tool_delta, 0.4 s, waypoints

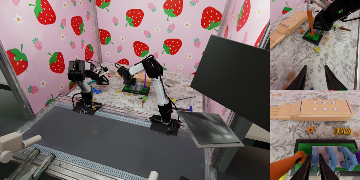R -26 803 1242, 19 71 68, 96 0 -27, 23. L -231 764 1200, 79 59 17, 21 0 -98, 45. Camera 872, 0 58 82, 100 0 0

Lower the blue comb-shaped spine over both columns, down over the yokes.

R496516458500500499501 L472498487501470513499
